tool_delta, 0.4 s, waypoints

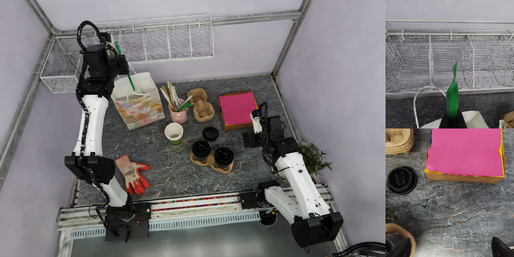R 245 794 415, -14 78 61, 97 0 22, 82. L -303 557 645, 3 34 94, 100 -6 -1, 5. Camera 979, -2 87 49, 100 2 0

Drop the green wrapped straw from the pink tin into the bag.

R500500500500500500501 L461506506496503501498
